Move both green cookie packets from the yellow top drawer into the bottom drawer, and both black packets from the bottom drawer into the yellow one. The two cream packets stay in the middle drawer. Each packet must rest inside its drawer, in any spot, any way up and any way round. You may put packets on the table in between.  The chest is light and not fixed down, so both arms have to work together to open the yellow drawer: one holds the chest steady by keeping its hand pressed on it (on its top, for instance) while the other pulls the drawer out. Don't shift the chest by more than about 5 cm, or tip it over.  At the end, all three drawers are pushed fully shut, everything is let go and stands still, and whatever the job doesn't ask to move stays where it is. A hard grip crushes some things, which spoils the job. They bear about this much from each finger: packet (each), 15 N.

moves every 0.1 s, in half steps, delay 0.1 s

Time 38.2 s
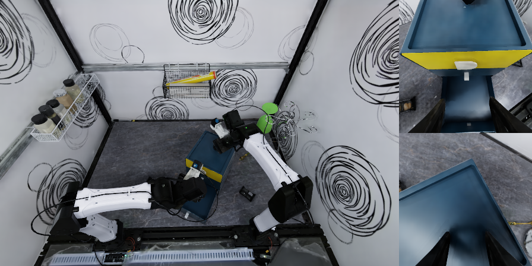C548 R523669378471586543582499557052 L496676335532568566589503454068

R503516494494502497500 L510504519497502499500
R503516494494500497500 L521508539495504503500
R503516494494500497500 L532510555493504504500
R503516494494500497500 L538510566493504504500
R503516494494500497500 L537508555495506503500
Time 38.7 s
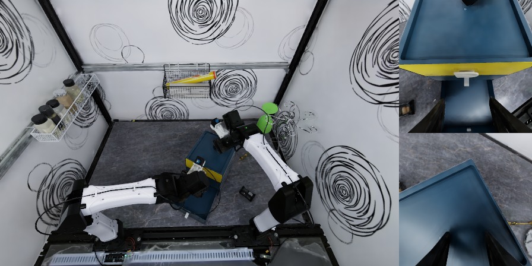C548 R523669378471585543582499557052 L499678341530571563589502454068

R503516494494500497500 L531504545497508499500
R503516494494500497500 L522502529499506498500
R503516494494500497500 L516500521
R503516494494500497500 L513500516502504499494
R503516494494500497500 L508500514502502499494
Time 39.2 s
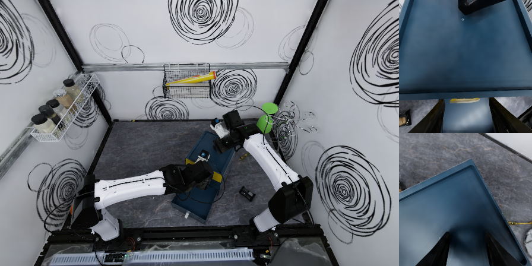C548 R523669378471585543582499557052 L503678346532572561588502452064

R503516494494500497500 L505500513502502499488
R503516494494500497500 L504500512502502499488
R503516494494500497500 L504500512502502499488
R503516494494500497500 L504500512502500499488
R503516494494500497500 L503502510502500499488
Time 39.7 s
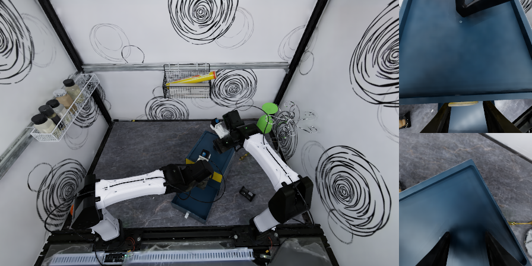C548 R523669378471585543582499557052 L503678347532572561588502452044

R503516494494500497500 L503502505500500500488
R503516494494500497500 L504500503500500500488
R503516494494500497500 L505500502501500497488
R503516494494500497500 L505500502501500497494
R503516494494500497500 L505500502501500497494
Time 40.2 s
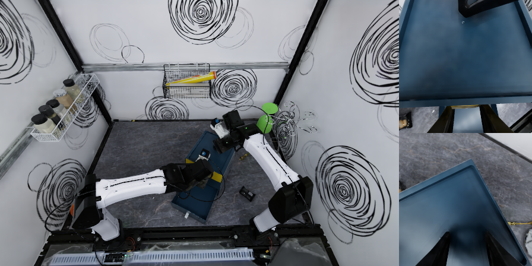C548 R523669378471585543582499557052 L503678348532572561588502452038

R503516494494500497500 L499500489501500497494
R503516494494500497500 L491500475501500497504
R503516494494500497500 L479500452
R503516494494500497500 L462500434
R503516494494500497500 L451500413
R503516494494500497500 L446498404
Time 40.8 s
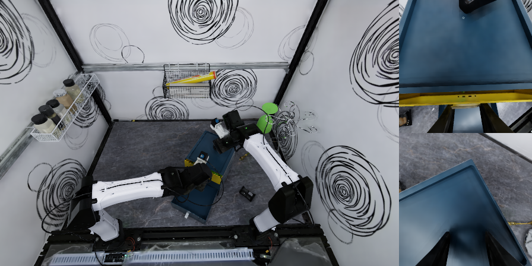C548 R523669378471585543582499557052 L499679341532571563588502453038

R503516494494500497500 L446500404
R503516494494500497500 L444500405
R503516494494500497500 L445502407
R503516494494500497500 L444502410
R503516494494500497500 L452504424
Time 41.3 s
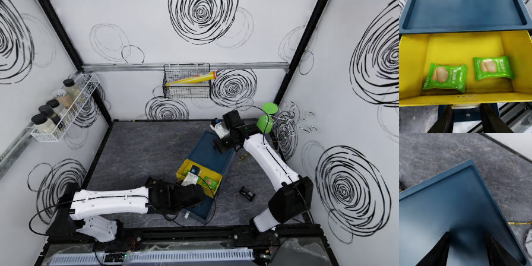C548 R523669378471585543582499557052 L492679327531571563588502453038

R503516494494500497500 L459504436
R503516494494500497500 L469502455
R503516494494500497500 L473502467
R503516494494500497500 L478500476496504502519
R503516494494500497500 L480502479496504502519
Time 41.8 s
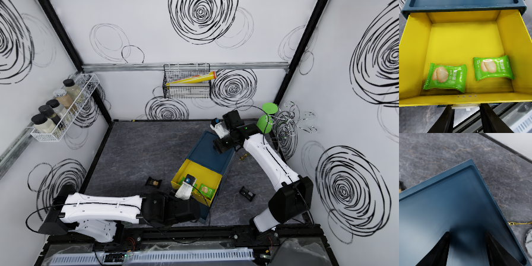C548 R523669378471585543582499557052 L489679320532571563588502453044

R503516494494500497500 L480500484498502501512
R503516494494500497500 L476500493
R503516494494500497500 L474500494
R503516494494500497500 L474500494
R503516494494500497500 L459498470496504509500
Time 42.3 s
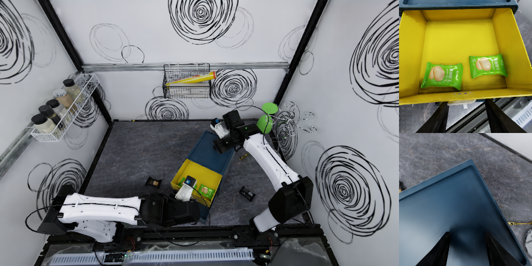C548 R523669378471585543582499557052 L489678318535571562588499452056

R503516494494500497500 L445496448491508514500
R503486494494500497500 L430500454489516517500
R503456494494500497500 L421504472487520518500
R503428494494500497500 L415510489485522519500
R500400484499498498500 L413520511487530523500
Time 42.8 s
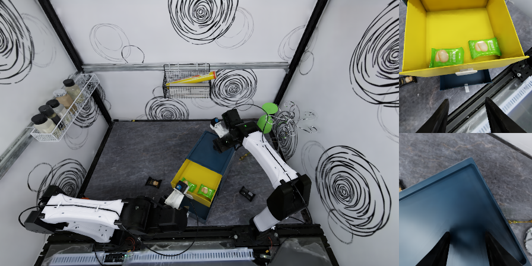C548 R523666378474589537583500556052 L477676311539576552582498442056

R495378478506494503500 L415526528491536525500
R492384473508492502500 L424528532493538524500
R485420451505486502500 L431528528492546523500
R477454433503480501500 L435528526492550523500
R477472428503478501500 L439526522491550521500
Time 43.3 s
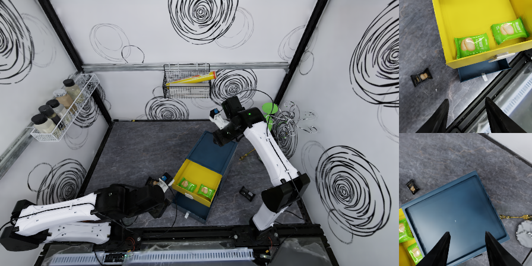C548 R521655372473590534580501560052 L462678320539581544574501433056

R478464426509476504504 L442524518492556518500
R476456426515476506500 L442524518489560517500
R475456432515476508500 L446526513490558515500
R471458429515474508500 L452528512489562513500
R472462427513474507500 L457530514489568513500
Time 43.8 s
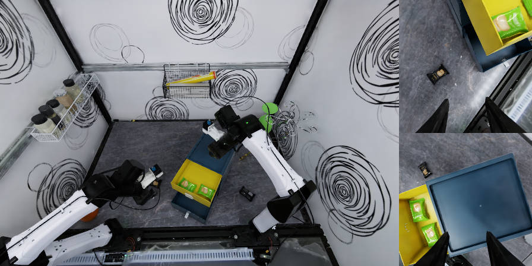C548 R515655357470591528570501571056 L447681329538586533560504420056

R476464438513476507500 L468524513489560508500
R474462435513476507506 L479524520490562507500
R475464432513476507506 L486520528495564503500
R476466438511478508500 L490514528500554500500
R477476437509482509500 L495526537501554502500
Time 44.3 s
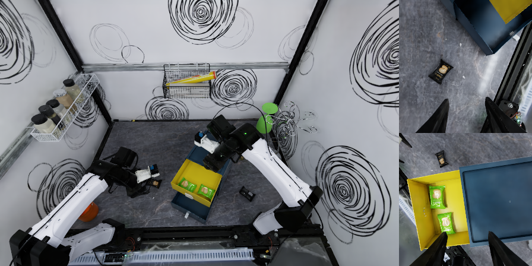C548 R509655342468592521556501583061 L438689336536592514536500407056

R477486437508484507500 L502536542501556502500
R481486451508488507500 L505528538500546500500
R479492466508492507500 L508534548503544501505
R482500476506498506500 L511538553505546502505
R486498483507500508500 L510534552504538500500
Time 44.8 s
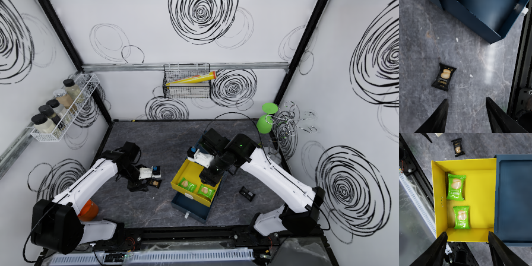C548 R506662330472595514547501588061 L438699344533594501506498400060

R482494487507500510500 L507538551505536502500
R483490498510504510500 L502532546505534502500
R484488500511504512500 L502530546505532504500
R485486501511502512500 L500528541502528504500
R485476506510502515500 L499524532502524504500
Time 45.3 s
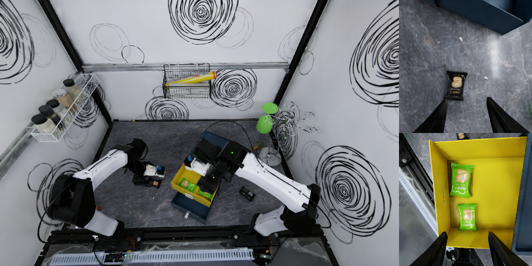C548 R505668327477597512547500588061 L439706352530595496487500401060

R487466509511502517500 L500520525501520502500
R487464509512502518500 L499516519501516502500
R487464509511502517500 L498514517498514501500
R489464508511500517500 L500514516498512501500
R489462508511500517500 L500516516496512502500
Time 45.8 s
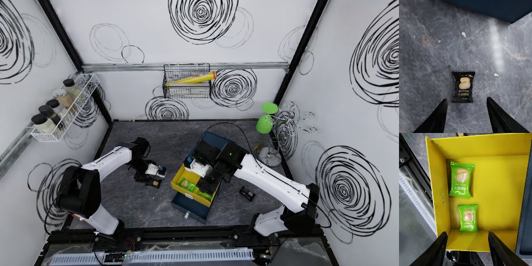C548 R505668327476596513548500588061 L439709355528596496479502402060

R489464508510500515500 L499516514496512502500
R490472507508500511500 L500510509496510500500
R491482505505500509500 L500506504497506499500
R495494503
hold
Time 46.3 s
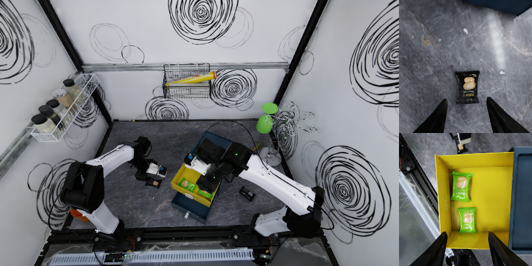C548 R504663328470594517548499588061 L439710357526596495475502403060

L502502499495502498500
L501502497495502498500
L501502497495502498500
L500502496495500498500
L499500494
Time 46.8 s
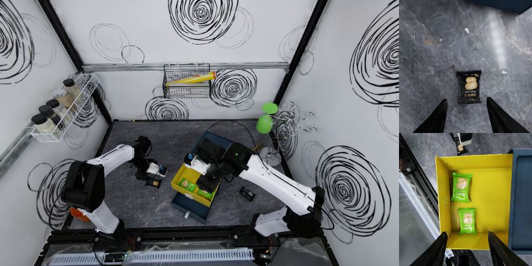C548 R504663328470594517548499588061 L439711357526596495474502403060

L499500494
L500500496
L503500496
hold
hold
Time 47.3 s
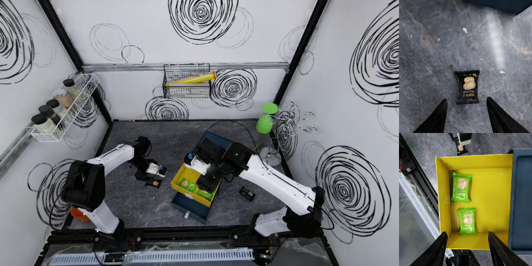C548 R504663328470594517548499588061 L439711357526596493474500403060

hold
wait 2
R505510502498498492500
R511520503496496484500
R519538506492494473495
R525554505489490463495
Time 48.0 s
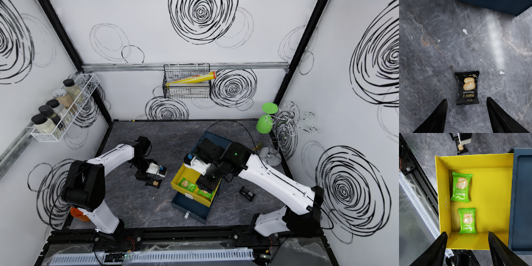C548 R503665328473595515547499588060 L439711357527596493474500403060

R524560503489492463500
R520554498490494469500
R517548493491496475500
R516544491490496478500
R516542491491496480500
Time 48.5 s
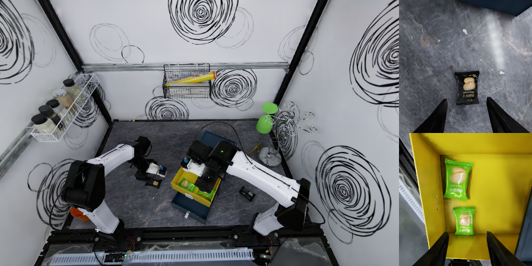C548 R504672330486598510545498589057 L439711357527596493474500403060

R513540491492496481500
R514538488492496481500
R512538489492496481500
R510538490493498483500
R510536490493498483500
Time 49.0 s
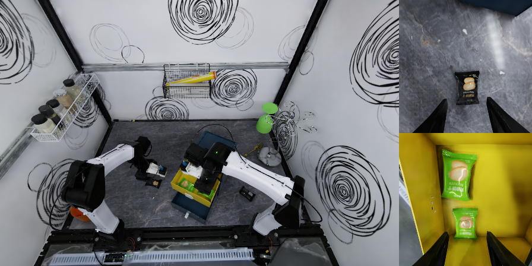C548 R505676329490599507544498590057 L439711357527596493474500403060

R511530492495498487500
R511524494496498488500
R513520495496500488500
R513518495496500488500
R512518493496500488500
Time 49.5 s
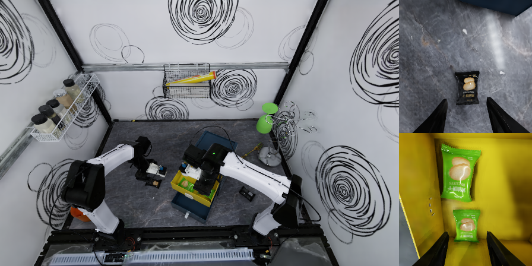C548 R504677328492599507544498590057 L439711357527596493474500403060

R512518493496500488500
R512518493495500491500
R511512494496500493500
R507504496
R504500498
hold
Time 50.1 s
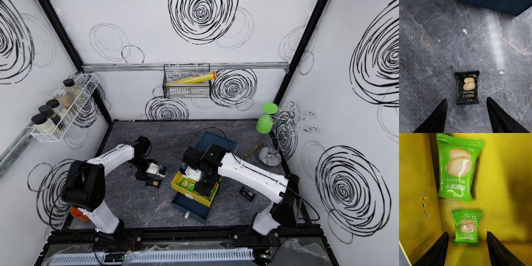C548 R506680328496600505543497590057 L439711357527596493474500403060

hold
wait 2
L490516503
L482530505500502500500
R499512503 L482552505
R497526504 L488564507
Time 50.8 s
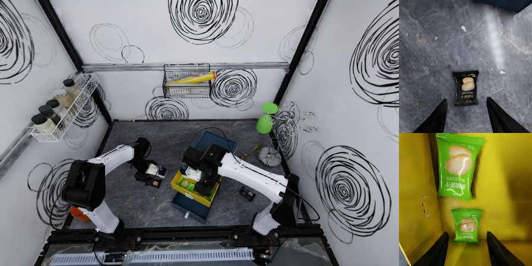C548 R506680328496600505543498590057 L437715356527596492475498403060

R498536505 L499558507
R493536508 L505548513506504499500
R490526510 L507532517508502498496
R489522508503500505500 L504526516508502498500
R490512507503500505495 L504516512506502499495
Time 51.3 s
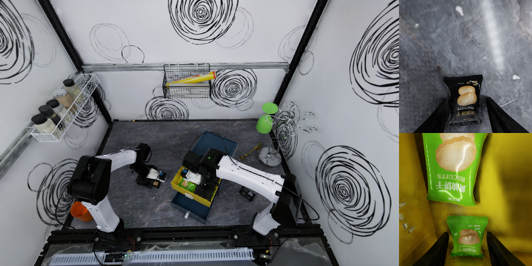C548 R507686327498600504543497590056 L437724356527596492475499403056

R492508507503500505495 L502512508504502500495
R492508507503500505495 L502512504503502501495
R491508505501500506495 L499512503501502502495
R491508505500500504495 L498510501500502500495
R492508502498500505495 L497510499498502501495
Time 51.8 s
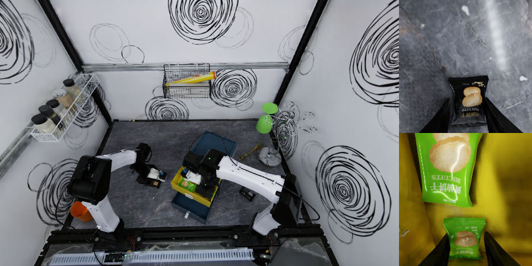C548 R507686328498600506543495590046 L437724357528596494475501403048

R491508500498498505495 L498510496498502501495
R491508500498498505495 L498510496498502501495
R491508500497498504495 L498510496499502503495
R492508498496498502495 L498510496499502503495
R492508498 L496510497
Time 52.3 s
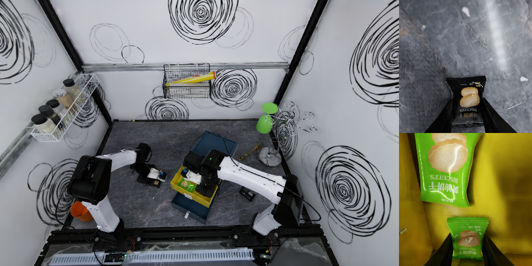C548 R507686329497600507544495590039 L438724357528596493475501403041

R494506497 L496510497
R494506497 L495510496
R494508497 L495510496
R494480497500500509500 L494478494
R492452498502502517500 L494448494
R492412498509504529500 L496404493
R493372499515506540500 L497360495
R499350503522508545500 L499338498
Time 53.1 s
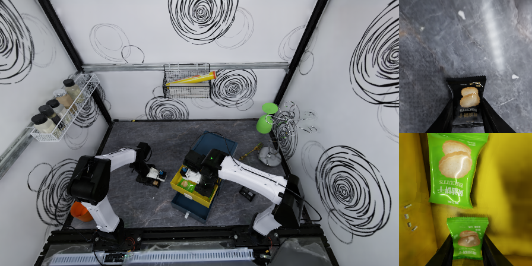C548 R503678329483598509544499590038 L437714358528596493475501403041

R508352498520508541500 L499342489
R516402496513508525500 L497394474495502503500
R518444495506508511500 L496440468490502503500
R518472495503506501500 L495466469492502502500
R517476498503506501500 L496472480
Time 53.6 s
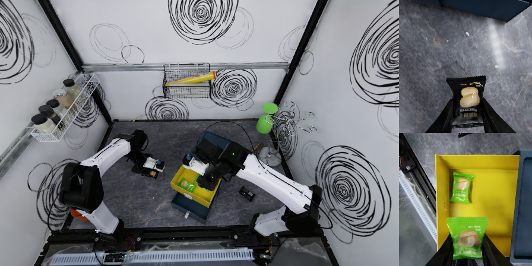C548 R503665329470594515545500589038 L437701358527596492475499403041

R515474499504506503500 L498472488
R513474500504506503500 L500472491
R512476501504504503500 L500472496
R510482501504504503500 L503476501
R510488501 L502486504
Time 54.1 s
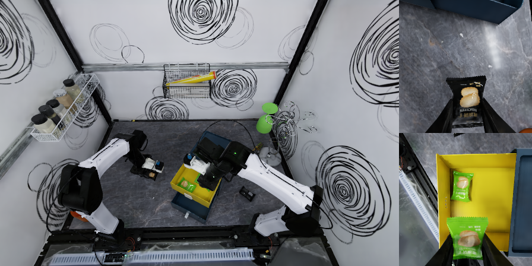C548 R504663328470594516547500588038 L437697356528596492474500403041

R505494502 L501496502
hold
hold
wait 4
R528500510504500500500 L501474502
R557498517509500500500 L501448502
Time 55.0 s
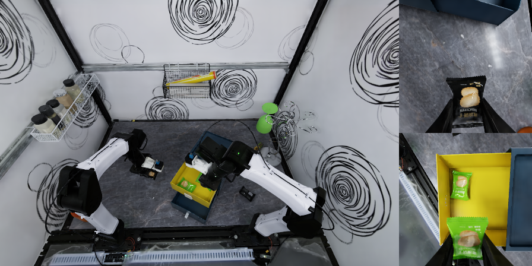C548 R506662329470594518549500587038 L437695356528596493474500404041

R557500513509498500500 L503448501503500501500
R564502509509494500500 L510440493503502501500
R568510509507490496500 L516436482500504500500
R583514514507490496500 L521418484504504498500
R556514504503488496500 L513438486
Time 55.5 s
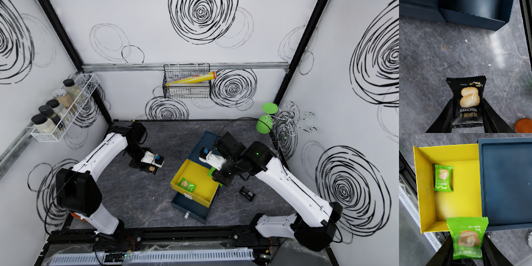C548 R522659335470591528555492583038 L441682358529596498470507405041

R553512497504484498500 L522444481503502496500
R554514498502482499500 L534448479503506496500
R574516506502484499500 L552436483508508493500
R549512498502484499500 L540450490506504494500
R541518496497480499500 L542458489508504493500
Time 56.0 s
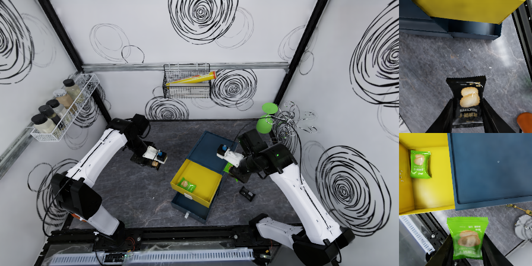C548 R536659339472590534557487581038 L448671356531595502463514408041

R542526498495480498500 L551458489509506491500
R565530506493488499500 L567448489513510491500
R540526499493486499500 L551456493511506492500
R533532498488484499500 L552468490507502492500
R535542502484488500500 L558480485502502495500
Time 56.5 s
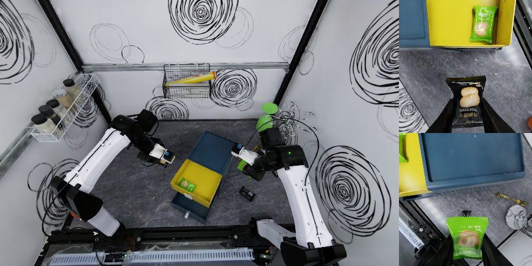C548 R548661341475590535556485581038 L458663354535593507456523413041

R557552508478498498500 L574476481503502494500
R536544503481494499500 L558482489
R531546503481494499500 L557502487496494497500
R537548505481496499500 L562514485491492500500
R556552511480504497500 L579518478489492501500
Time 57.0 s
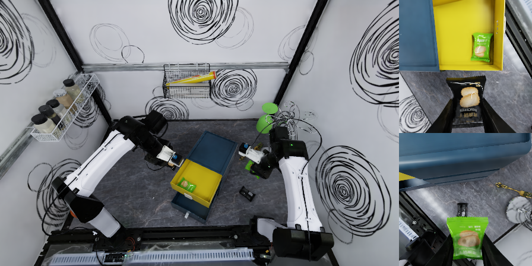C548 R560667344480594527561490579038 L470659347538592505453524415041

R541544508483500498500 L564512488493492499500
R539550509485500497500 L563512491493490499500
R543556508484502495500 L569510488493488499500
R557566513481506494500 L583512480493490499500
R541556509484502495500 L565514485493492499500
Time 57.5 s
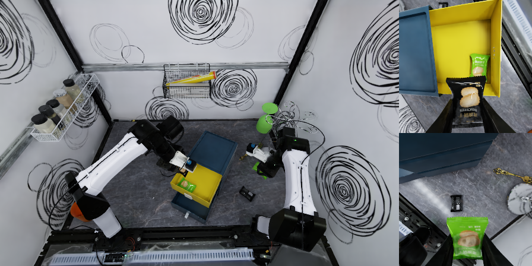C548 R571675347485597520567495574038 L483660340537593500451519415041

R528564505487498498500 L564514488493490499500
R517574502490498499500 L570512487495488498500
R519592501488500499500 L584512479493490499500
R514574504491498500500 L568516483493492499500
R507574505494496501500 L561516490493490499500
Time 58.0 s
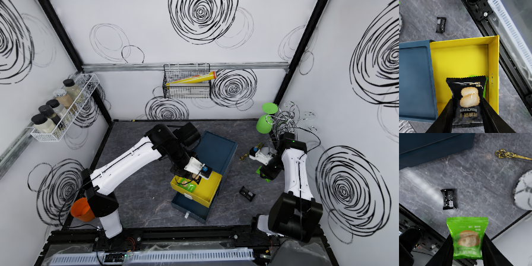C548 R576688349488598514569498572038 L496660333537593496450516415041

R502574504496494502500 L550516491494488501500
R497582499495494503500 L553512492495490498500
R496574497495496503500 L549514489494492501500
R496554500 L535516497494492501500
R496544500 L523514506496492502500
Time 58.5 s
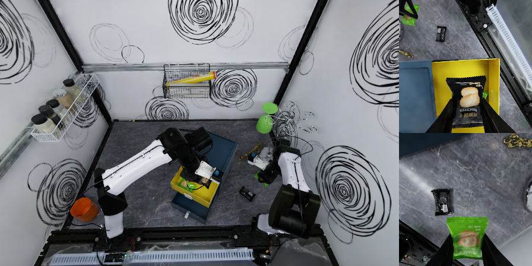C548 R578700350489598514569497572038 L503661330537593494452514413041

R494542497497496504500 L515514506496494502500
R491544491494496506500 L513512507
R490542490492496507500 L513514507
R490538490492496507500 L513514507
R489536488494496506500 L513514507
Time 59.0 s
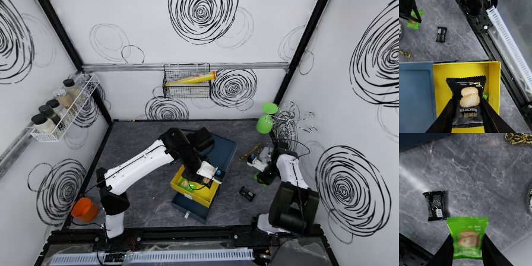C548 R578705351490598515569496572038 L503661330536593494453512412041

R488536486494496506500 L513512507
R488536486492496507500 L510506506
R488530486492496507500 L507500505
R488524486492496507500 L506496503
R488520482492496507500 L505496502
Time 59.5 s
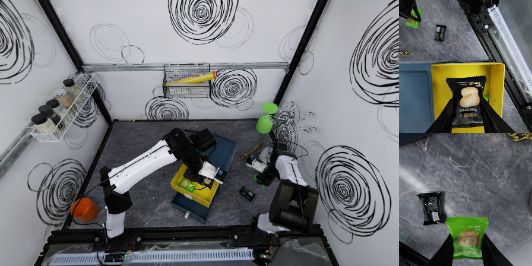C548 R578707352490598515569496572038 L504663331535593493455511412041

R488518482492496507500 L503498501
R487518480492496507500
R487518480492496507500
R487516484492496507500
R490508490494496506500
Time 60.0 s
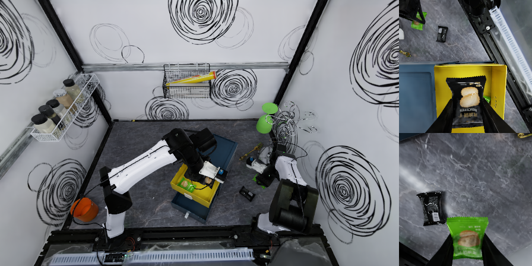C548 R578709350489599513568498573038 L505663331536593494455512412041

R492504493496498505500
R493500495
R494500497
R495500498
hold
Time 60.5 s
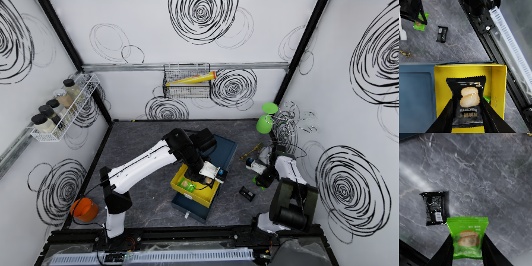C548 R577710350487599511568500574038 L505663331536593494455512412041

hold
hold
hold
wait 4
R502512508495500496500 L492526502499502507500
R503526519490500490500 L486556503499506514500
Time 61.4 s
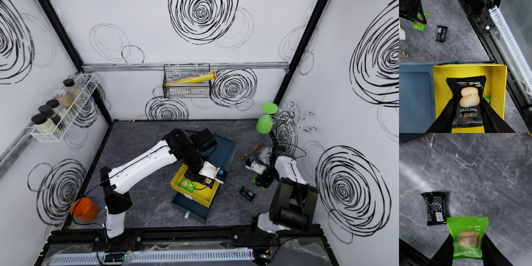C548 R576711349487599509567502574038 L504666331534594493454510412041

R505524518490500490500 L488552504499506514500
R511534524492502486500 L495558507501506511500
R518538529499504485500 L503562510502506508500
R516538530499502485500 L502566508502506508500
R514540522502502487500 L508560507
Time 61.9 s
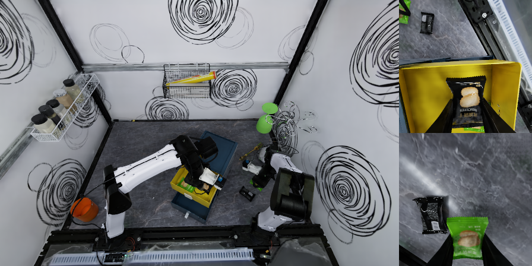C548 R576718351489599502567506574038 L502678330525596489452503413041

R513542516503502489500 L517554507
R513534511504502491500 L516542505
R511526512502502492500 L513522507504502495500
R512512514504502491518 L511504508503500494516
R510506510504502491518 L506502506503500496516
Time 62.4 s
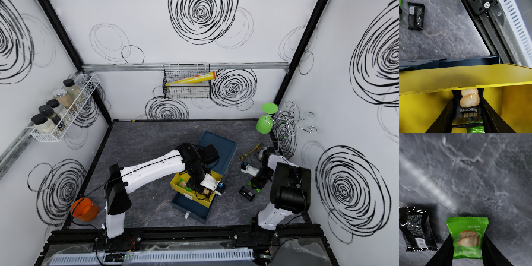C548 R576724353491600502567505574051 L504685330525596490451504413051

R509504509502502492510 L502502504502500499509
R509502504501502493500 L499502503
R509502504502500495500 L497502504
R509502504502500495500 L496502502
R509478504502500495500 L498470501500500496500
R506456503 L499436498497500490500
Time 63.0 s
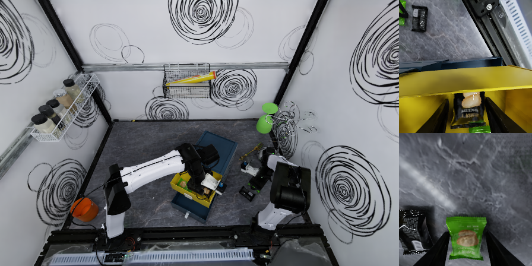C548 R576724353491600503567504574055 L505685330526596490451505413056

R495422496504500500500 L499390498495498482500
R483392489511500503500 L499352494493498474500
R462414468515500510506 L468382504493500479505
R447450452513500516506 L438428511492502489505
R441486446509500520500 L422470515492502498500
